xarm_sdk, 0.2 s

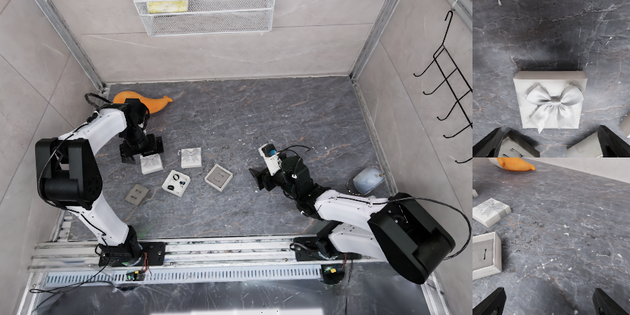R 264 -116 80, 72 53 -46, 59 -81 -1, 83. L 319 287 58, -3 1 -100, 27 -96 -2, 94. Camera -122 -36 829, 49 1 -87, -3 -100 -2
right.set_servo_cartesian([263.9, -116.2, 80.5, -179.0, -62.8, 35.1])
right.set_gripper_position(744)
left.set_servo_cartesian([318.6, 287.1, 57.7, -179.1, 1.3, 15.5])
left.set_gripper_position(845)

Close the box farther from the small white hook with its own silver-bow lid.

right.set_servo_cartesian([278.1, -124.9, 92.2, -179.5, -64.2, 32.9])
right.set_gripper_position(764)
left.set_servo_cartesian([322.4, 288.6, 59.5, -179.6, 0.7, 15.3])
left.set_gripper_position(850)
